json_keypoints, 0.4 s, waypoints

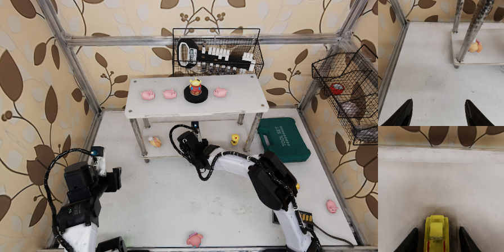R 451 32 86, 80 2 -60, 3 -100 1, 50. L 246 336 216, 81 0 -59, 0 -100 0, 65. Camera -117 51 882, 64 1 -77, -1 -100 -2
{"right": {"points": [354.9, 29.3, 157.2, 449.9, 67.2, 85.3, 452.3, -2.5, 85.7]}, "left": {"points": [149.1, 335.9, 286.5, 246.2, 293.6, 215.8, 246.1, 378.3, 215.8]}}

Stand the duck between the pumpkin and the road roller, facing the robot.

{"right": {"points": [313.1, 10.6, 201.6, 397.8, 77.5, 138.3, 418.1, 9.7, 133.6]}, "left": {"points": [149.2, 335.9, 286.4, 246.1, 293.3, 215.7, 246.2, 378.2, 215.7]}}
